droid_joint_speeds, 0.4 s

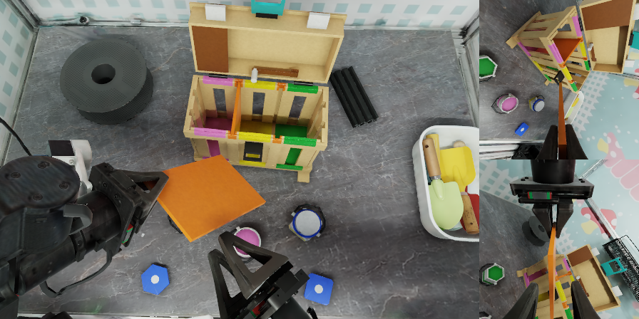R joints 84 61 45 7 41 -46, 150 24 309, 74 66 -12, 49 -40 77, 36. L joints -38 60 72 -52 1 -88, 236 117 296, 58 -48 -66, 51 -42 75, 6. Camera 122 1 729, 33 2 -94, 3 -100 -1

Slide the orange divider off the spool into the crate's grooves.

[0.00, 0.00, 0.00, 0.00, 0.00, 0.00, 0.59, -0.02, -0.01, -0.01, 0.01, -0.02, -0.01, 1.00]
